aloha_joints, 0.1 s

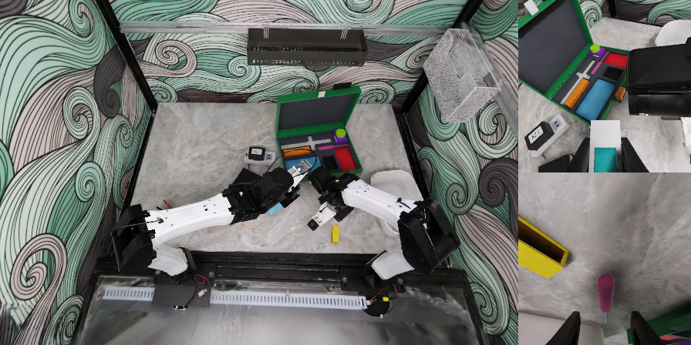R joints 36 88 51 -52 19 -94, 230 -203 52, 21 -25 -95, 76 65 0, 45. L joints -61 81 60 -13 -20 4, 249 -40 227, 67 -54 -51, -71 -66 -25, 24. Camera -159 45 956, 50 3 -86, 3 -100 -1
[-1.072, 1.405, 1.053, -0.227, -0.343, 0.075, 0.26, 0.624, 1.527, 0.881, -0.904, 0.324, -1.647, 0.49]

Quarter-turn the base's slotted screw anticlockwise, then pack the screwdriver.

[-1.105, 1.442, 1.132, -0.331, -0.514, -0.141, 0.12, 0.624, 1.527, 0.881, -0.904, 0.324, -1.647, 0.48]
